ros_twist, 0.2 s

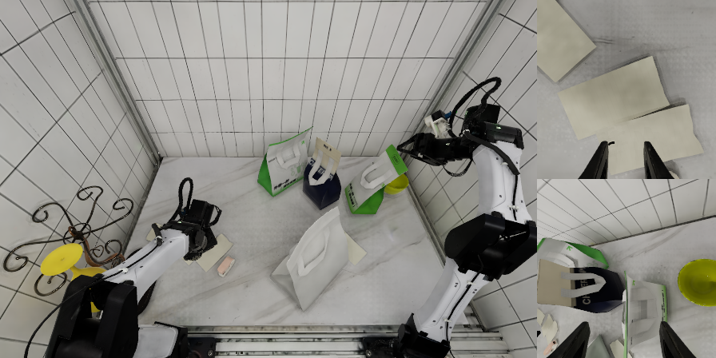R 494 -383 290, 62 42 -67, 6 -87 -49, 62. L 285 282 62, 32 15 -94, 51 -86 4, 28. Camera -50 59 803, 64 0 -77, 0 -100 0

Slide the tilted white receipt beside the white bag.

right_twist: {linear: {x: 0.000, y: 0.000, z: 0.000}, angular: {x: 0.00, y: 0.00, z: 0.00}}
right_gripper: {position: 0.062}
left_twist: {linear: {x: 0.011, y: 0.066, z: -0.022}, angular: {x: 0.05, y: 0.28, z: 0.17}}
left_gripper: {position: 0.027}
